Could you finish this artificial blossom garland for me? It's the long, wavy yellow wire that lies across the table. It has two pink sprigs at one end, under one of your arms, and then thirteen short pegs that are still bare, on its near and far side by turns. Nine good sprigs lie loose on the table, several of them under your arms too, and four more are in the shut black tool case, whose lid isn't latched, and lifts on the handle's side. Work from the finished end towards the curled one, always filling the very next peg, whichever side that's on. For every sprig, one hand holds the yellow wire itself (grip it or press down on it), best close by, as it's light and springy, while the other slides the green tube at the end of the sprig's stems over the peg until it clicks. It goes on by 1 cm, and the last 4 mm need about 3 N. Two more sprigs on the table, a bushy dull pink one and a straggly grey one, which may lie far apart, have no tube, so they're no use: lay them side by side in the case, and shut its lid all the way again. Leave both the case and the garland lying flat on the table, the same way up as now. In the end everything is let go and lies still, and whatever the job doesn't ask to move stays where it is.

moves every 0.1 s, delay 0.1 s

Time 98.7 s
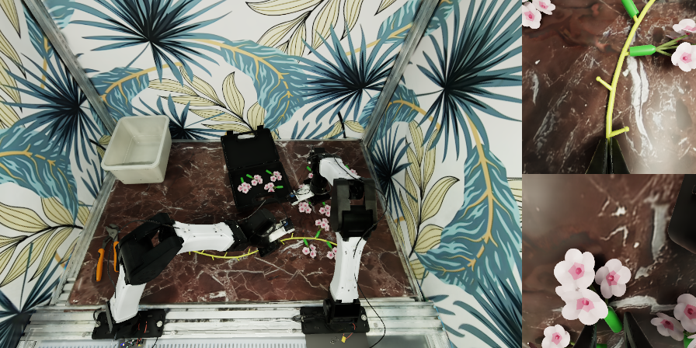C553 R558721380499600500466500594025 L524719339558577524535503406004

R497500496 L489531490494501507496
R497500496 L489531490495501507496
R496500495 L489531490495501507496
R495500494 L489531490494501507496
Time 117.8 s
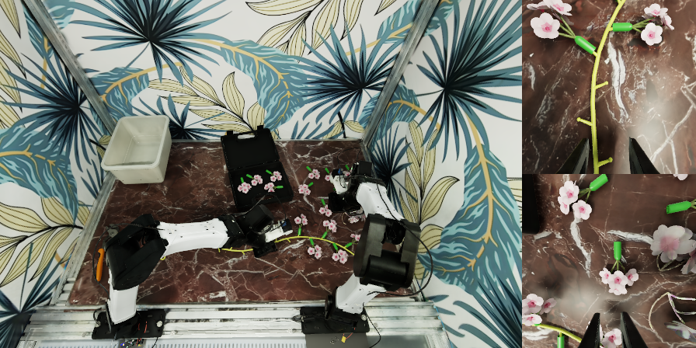C553 R569705365481594529597514518020 L518713333554582516529499404040

R502507519498500493500 L468482498503493499508
R502506515498500495500 L477479501504493497500
R502508514498500495500 L486483504504494496505
R501510514499500495500 L492487506504495496505
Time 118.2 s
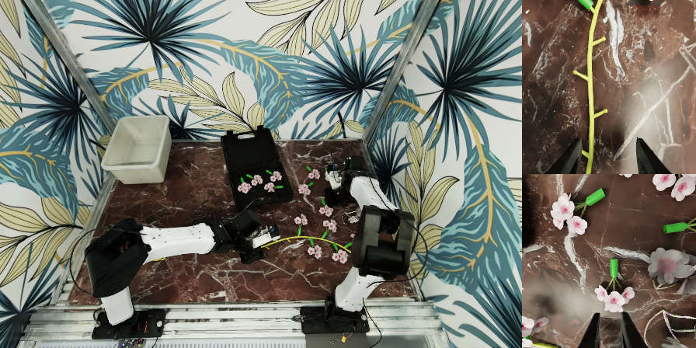C553 R568706371487595529598508520020 L507713329550585516531499405051

R501511514499500495500 L495490507504495495500
R501510513499500496500 L497489508505495495500
R502508512499500496500 L499487508505495494500
R502507511499501497500 L502484510506495493500
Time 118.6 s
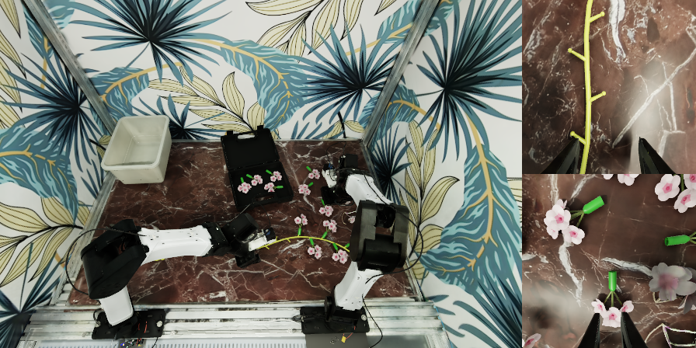C553 R568709374490595529598504522020 L504717327547587515532499405054

R502507510498501497500 L503483510506495492500
R501508510498501497500 L503482510506495492500
R501507508498500497500 L504481511506496492500
R501506505 L506479512506496491500
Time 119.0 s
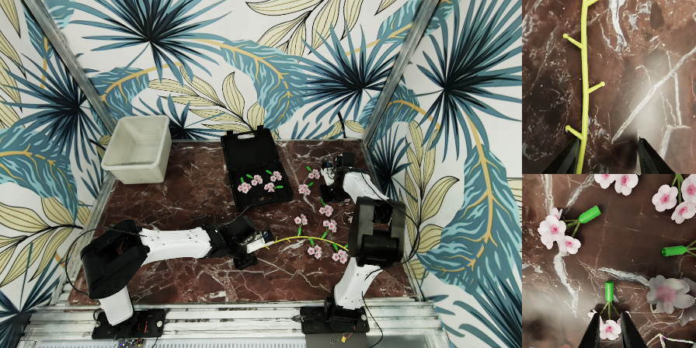C553 R568710378493595530597500522020 L502719326545588515533499405054

R502504503 L507478512506496491500
R502504502 L507478512506496492500
R502504502 L507477511506496492500
R502504501 L507477511506496492500
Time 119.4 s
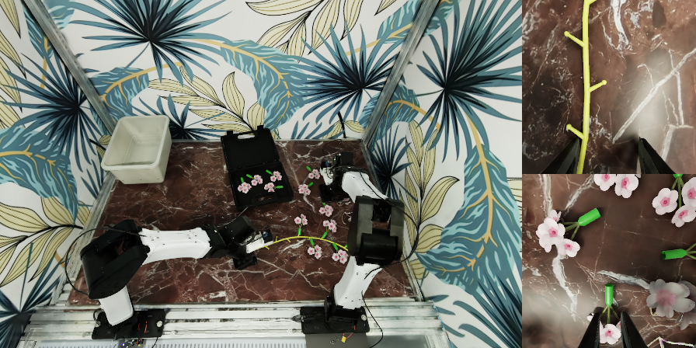C553 R568711378494595530597499522020 L502719326546588515533499406054

R501504500 L508477511506496492500
R501503499 L507480510505496493500
R500501498 L505488508503497495500
R500501498 L502497504
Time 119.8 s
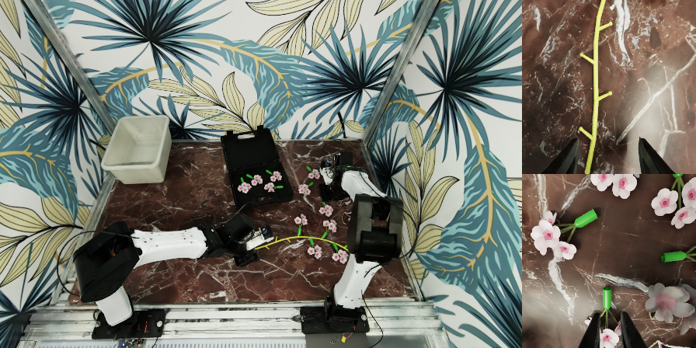C553 R568711379494596529598499522020 L504713329551583521535501407054

R500501498 L499502501
L499503499
L499502499
hold
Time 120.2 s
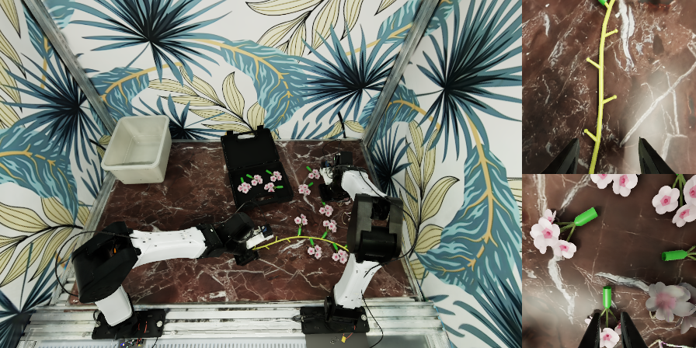C553 R568712378494596528598499522020 L504713329551583521537501407054

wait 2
R498507501500501501507 L503503502500504501500
R496515501500502501507 L507504505500507501500
R496520501 L510505508500511501500
R497522500 L515506508500514500500
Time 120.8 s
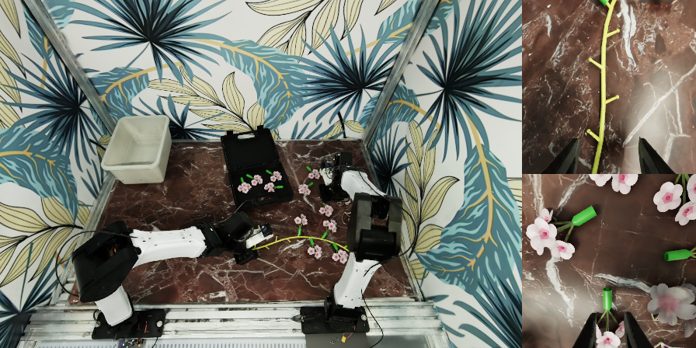C553 R568714379494596528598500521026 L504713331552583521535503406054

R498521499 L516508506499516501500
R499519499 L514509503499516501500
R499514500 L511508500498513501500
R499510499 L507509498498510501500
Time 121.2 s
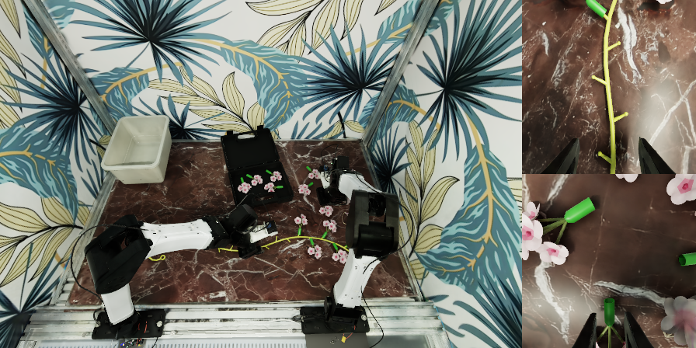C553 R567719379494596527598500520026 L508714334554582517525503403054

R499506499 L506511496498508501500
R499505498 L506513497498507501500
R498505497 L506514498498506501500
R498505496 L507513499498505500500
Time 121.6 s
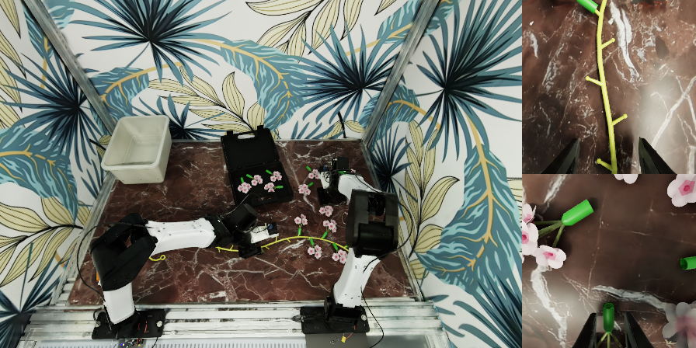C553 R568720379494596528598500520026 L508717334553584513520503402054

R499504497 L507508500499505499500
R499502499 L508504501499504499500
L508502501499504499500
L508502500499503499500
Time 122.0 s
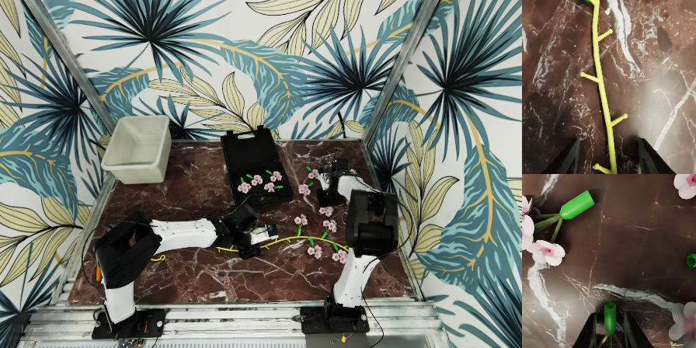C553 R567721379494596528598500520026 L508718334553584512519503402054

L507503499499503499500
L506504499499503499500
L505503499499503499500
L504500500
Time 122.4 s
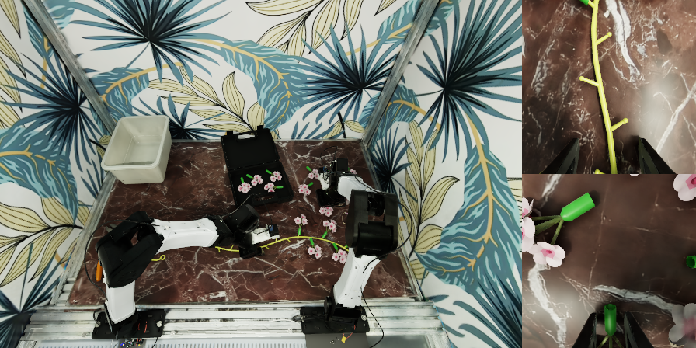C553 R567721379494596528598500520026 L509719334554584511517502401054

L502499500
hold
hold
hold
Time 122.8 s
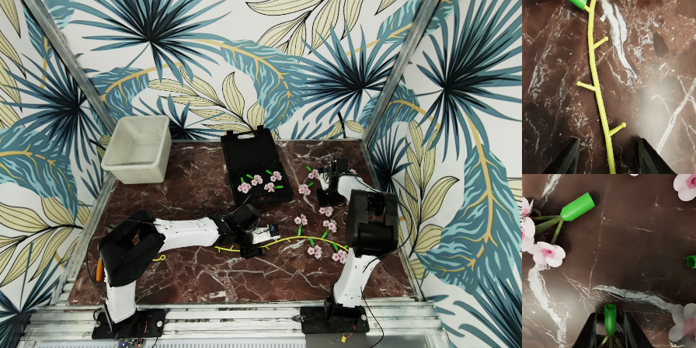C553 R567721379494596528598500520026 L510719334555583510516501401054

R500500499500499500481
R500500499500499500481
R500500499500500500490
hold
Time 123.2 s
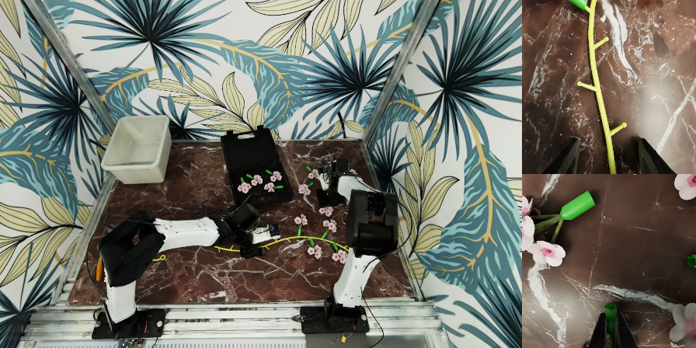C553 R567721379494596528598500520009 L510719334555583510516501401054

hold
hold
R500488500 L500501499500500501485
R500477500 L500501499500500501485
R496464495499498500500 L500501499500500501477
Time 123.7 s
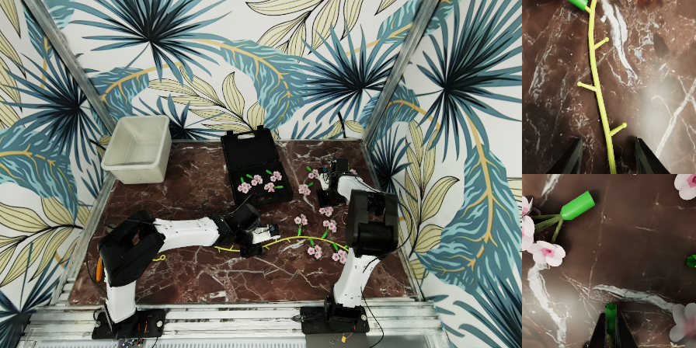C553 R567721378494596527598500520009 L510719334555583510516501401041

R493450492499497501500 L500501499500500500485
R492446493501497501500 L500500499500500500492
R485455484499494504500 L500500499500500500491
R478470472495492506500 L500500499500500500491
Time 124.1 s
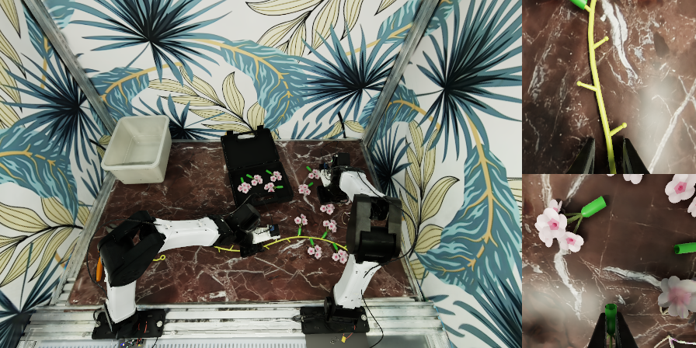C553 R566711376493596526598501522009 L510719334555583510516501401025

R474481464492491507500 L500500500500499500495
R473487464492491507500 L497500500500491500495
R475490464492492507500 L495501500500483500495
R477491467493492507500 L494501499500485500500
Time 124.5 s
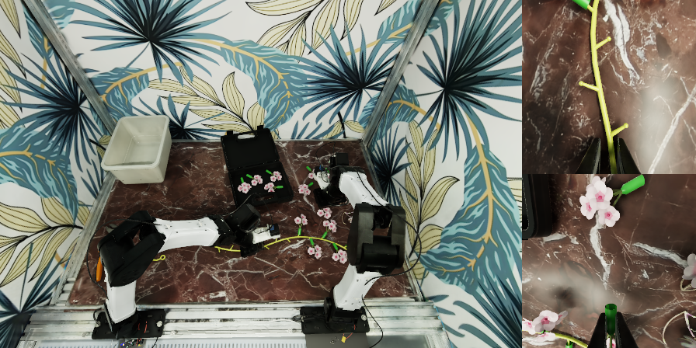C553 R559706366486598517595509530009 L510719335554583513521502402014

R478491468494492507500 L494500498500489501500
R477491468494492507500 L493502498499494501500
R477491468494492507500 L492504497499496502500
R477491469494493507500 L493504497500497502500
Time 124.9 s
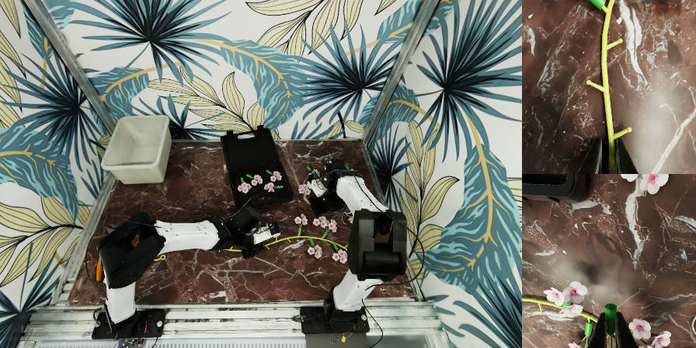C553 R554706357481598509593515535009 L510719335554582516527501404014

R477491469494493507500 L492504496500497502500
R475492465492493507500 L492504496500498502486
R472493461491492508500 L492504496500498502486
R472494460491492508500 L492504495
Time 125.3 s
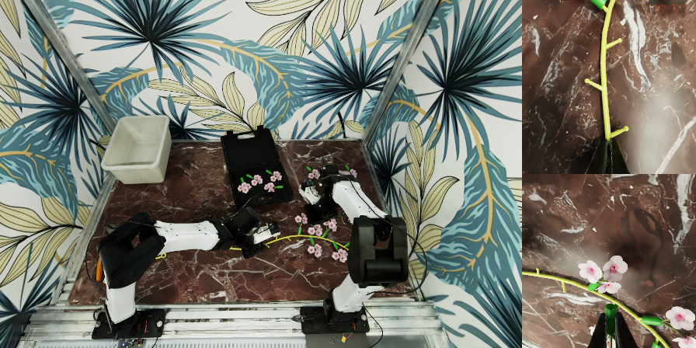C553 R546706347475597500589523540009 L510719336554582518529502404004

R473502460491492508500 L492504495
R475509463491493507500 L492504495499499502500
R478513467492494506500 L492504495498499502496
R485507481496497505500 L494504496498499502496
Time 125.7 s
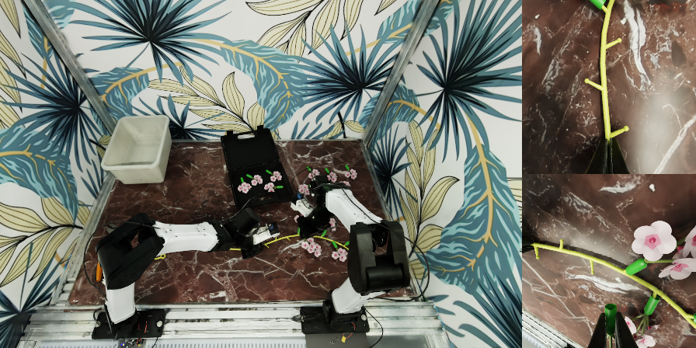C553 R540710335471595488584531544009 L509719335554582519529503404004

R489508493499499505500 L493506495497500504496
R492510501501500504500 L491508495497500505496
R492513500500500503500 L490510494497500506496
R492512500 L489510494496500506496
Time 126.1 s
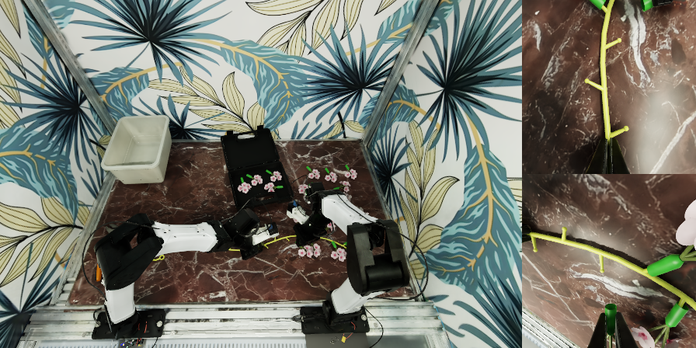C553 R538714332470594485582534546009 L509719335554582519530503405004

R493508502 L487513492496500507496
R493504504 L486515491495500508496
R494502504 L484517490495500509496
R494501503 L483519489494500509496
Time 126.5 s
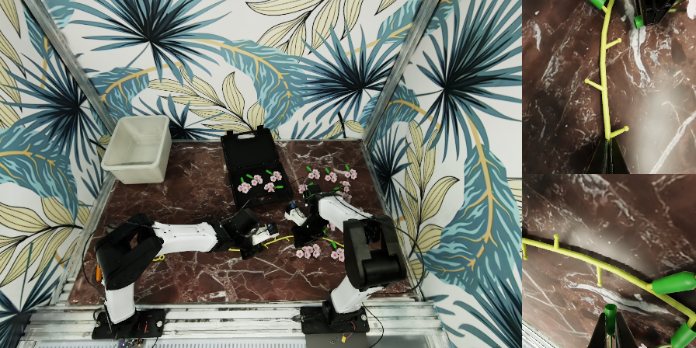C553 R536717332470594485582534546009 L509719335554582519530503405004

R494501504 L481521488494500510496
R493500504 L479524487493500511496
R494499504 L479524487493500511496
R495497504 L479524487493500511496
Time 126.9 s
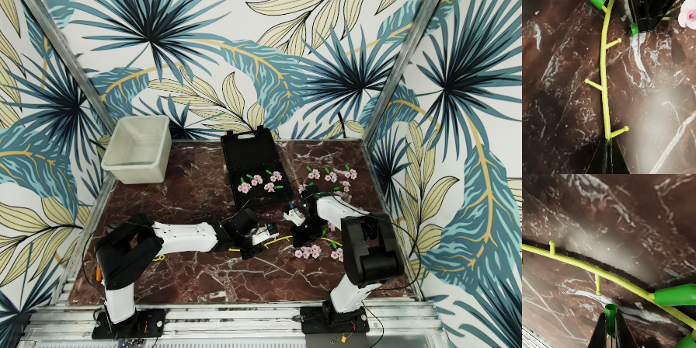C553 R535719333470594484582534546009 L509719335554582519530503405004

R496496504 L479524487493500511496
R496496503 L479524487493500511496
R496496503 L479524487493500511496
R496496503 L479524487493500511496
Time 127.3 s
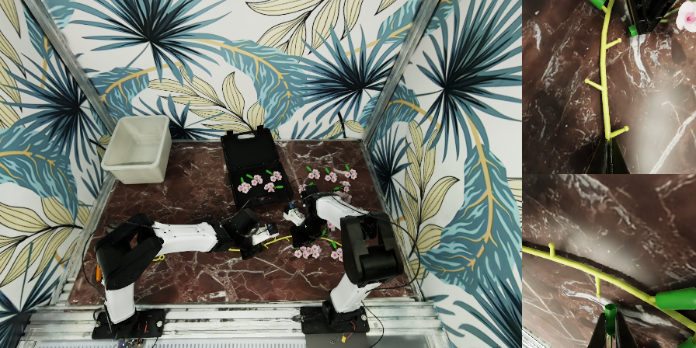C553 R535719333469594484582534546009 L509719335554582519530503405004

R497496503 L479524487493500511496
R498497502 L479524487493500511496
R499498499 L479524487493500511496
R500499498 L479524487493500511496
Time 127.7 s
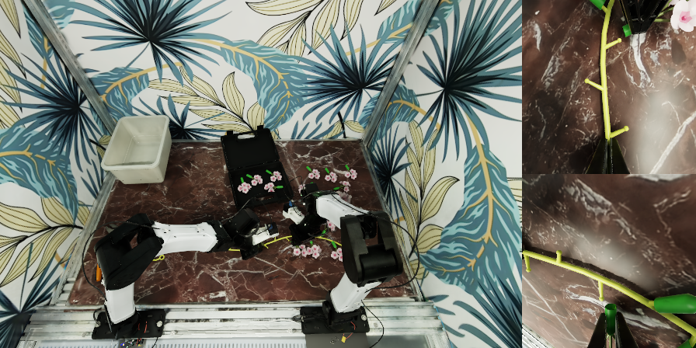C553 R534718334468593485582535546009 L509719335554582519530503405004

R500500498 L479524487493500511496
L479524487493500511496
L479524487493500511496
L479524487493500511496
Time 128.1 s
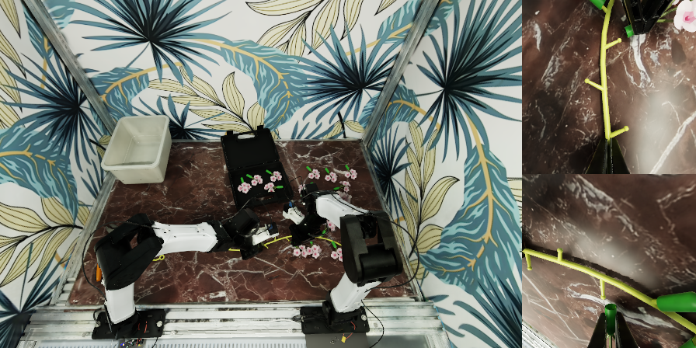C553 R534718334468593484582536545009 L509719335554582519530503405004

L479524487493500511496
R497499501 L479524487493500511496
R494499501 L479524487493500511496
R493499501 L479524487493500511496
R495500501 L479524487493500511496
R498501501 L479524487493500511496
L479524487493500511496
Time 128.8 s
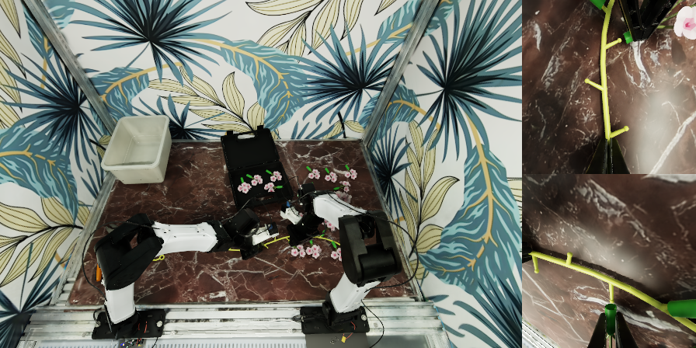C553 R532718333468593484582536545009 L509719335554582519530503405004

L479524487493500511496
L479524487493500511496
L479524487493500511496
L479524487493500511496
L479524487493500511496
L479524487493500511496
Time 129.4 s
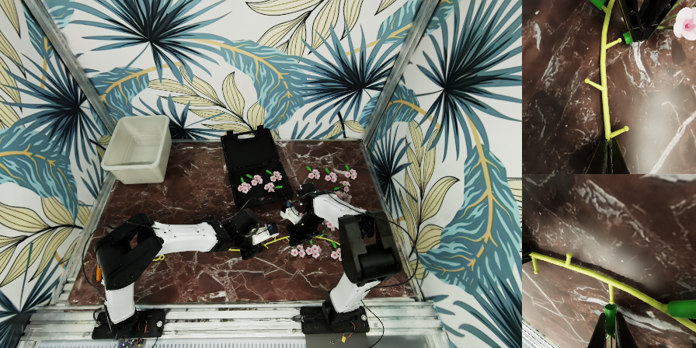C553 R532718334468593484582536545009 L509719335554582519530503405004

L479524487493500511496
L479524487493500511496
L479524487493500511496
L479524487493500511496
